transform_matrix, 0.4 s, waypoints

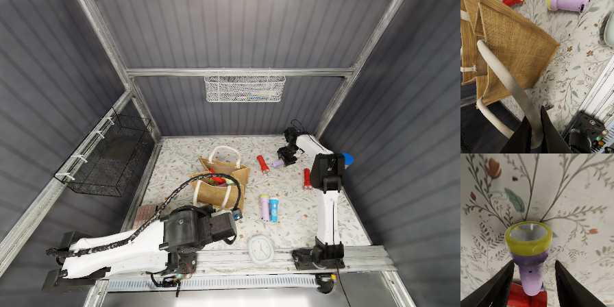R 496 -274 31, 11 6 -99, -94 -33 -12, 57. L 131 129 214, 56 -9 -82, -81 -25 -53, 10. Camera -51 61 796, 63 -1 -78, -2 -100 0
right matrix: 0.336 -0.936 0.107 0.496 -0.942 -0.331 0.060 -0.274 -0.020 -0.121 -0.992 0.031; gripper: 0.057
left matrix: 0.155 -0.812 0.563 0.131 -0.965 -0.248 -0.092 0.129 0.214 -0.529 -0.821 0.214; gripper: 0.010

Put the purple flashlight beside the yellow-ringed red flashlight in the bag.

right matrix: 0.332 -0.935 0.127 0.507 -0.943 -0.328 0.054 -0.270 -0.009 -0.137 -0.990 0.014; gripper: 0.054
left matrix: 0.152 -0.806 0.572 0.132 -0.963 -0.251 -0.098 0.128 0.223 -0.536 -0.814 0.216; gripper: 0.000
